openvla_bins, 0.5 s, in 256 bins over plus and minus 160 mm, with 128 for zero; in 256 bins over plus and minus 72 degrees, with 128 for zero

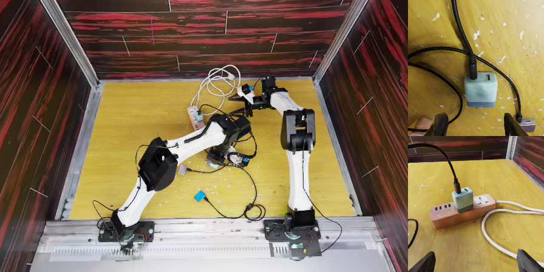R 124 -132 1071, -97 11 22, 2 -85 52, 82. L 54 83 967, -9 42 90, -45 79 -42, 56. Camera 951, -1 -50 -86

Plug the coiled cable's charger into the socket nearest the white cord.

128 128 128 128 128 128 227 127 135 139 128 127 129 157
